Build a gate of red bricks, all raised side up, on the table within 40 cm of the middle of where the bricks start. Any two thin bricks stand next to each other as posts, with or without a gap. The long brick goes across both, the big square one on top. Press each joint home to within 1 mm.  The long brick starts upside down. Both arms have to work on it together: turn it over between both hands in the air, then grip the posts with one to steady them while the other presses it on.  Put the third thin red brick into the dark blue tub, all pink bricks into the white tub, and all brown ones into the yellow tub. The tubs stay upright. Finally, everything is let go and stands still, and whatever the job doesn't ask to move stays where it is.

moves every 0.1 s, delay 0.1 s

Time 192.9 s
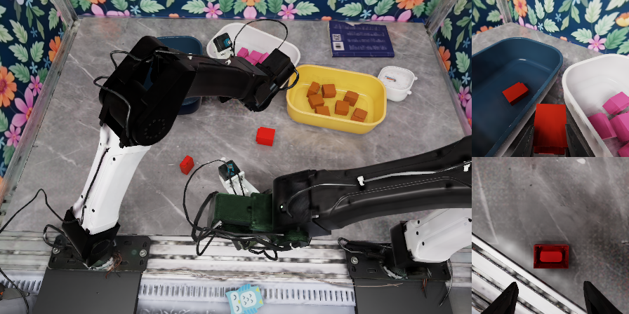C562 R506659302479592534584499555067 L488655396448539576583501556031

L500502500
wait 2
R496511505 L500494499496500498490
R494524510 L500486499492499495490
R493530512 L498476495487499490490
R496532511 L497468492484498486490
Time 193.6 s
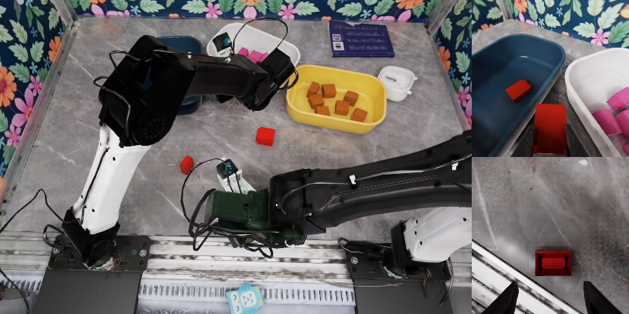C562 R504662304478592534585500553067 L488655396448544574583504556031

R496526507 L492471480480497484490
R495522506 L490473471479497483490
R498515504 L487481462479496482490
R501510502 L485488457478496481490
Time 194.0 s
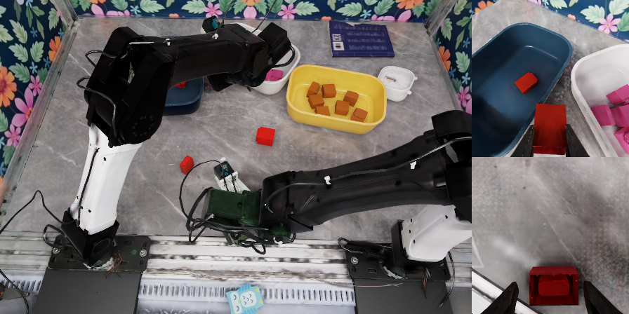C562 R502670306478592534585501553067 L485647391455566560582504558031

R504507501 L485493454478495480490
R505506500 L484497453478494480490
R506507500500498497500 L486498453479494480490
R507507500500498497500 L488498454480493480490
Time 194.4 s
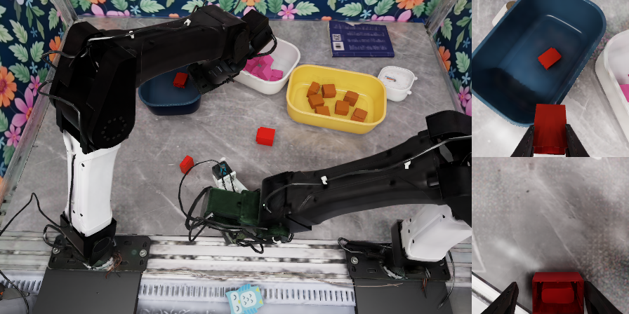C562 R501670307477591534585502553067 L479647378464584541579503562031

R506506500500499497500 L489497454481493479490
R505505500 L490496455481492478490
R502502500500499499467 L490495455482492478490
R501501500500499500468 L492494456482492478490
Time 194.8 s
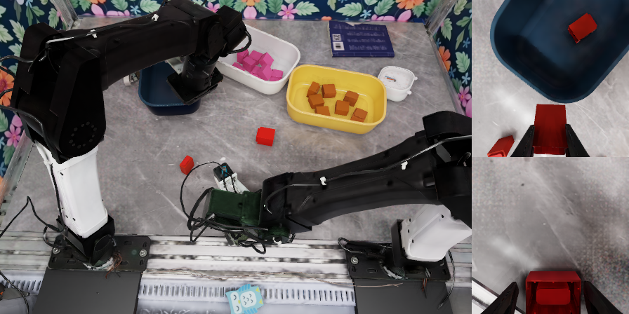C562 R503672307479592533584500554052 L473647366478595521574502567031

R501500500500500500483 L493495456483492477490
R501500500500500500489 L493495456483491477490
R501500500500501500489 L493495456483491477490
R501500500500500500489 L495494458484491477490
